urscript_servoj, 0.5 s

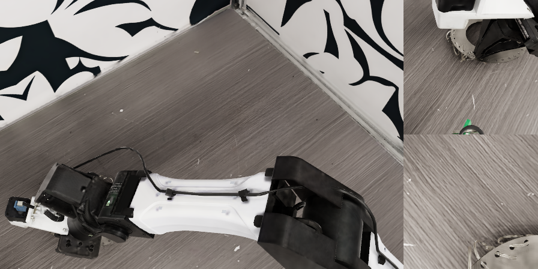R joints 36 132 101 -23 -8 -11, 449 64 52, 39 45 -80, 77 -64 2, 2. L joints 1 91 62 -24 40 41, 385 193 157, 43 -65 -63, -82 -57 2, 17. Camera 136 -4 753, 41 -30 -86, -59 -81 0
servoj([0.6349, 2.3006, 1.7555, -0.3969, -0.1369, -0.1899]) # right
rq_move(250) # right
servoj([0.0093, 1.5888, 1.0775, -0.4129, 0.6894, 0.7195]) # left
rq_move(208) # left

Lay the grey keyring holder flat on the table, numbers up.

servoj([0.6460, 2.3419, 1.7589, -0.4471, -0.1416, -0.2003]) # right
rq_move(255) # right
servoj([0.0093, 1.5888, 1.0773, -0.4129, 0.6911, 0.7194]) # left
rq_move(220) # left
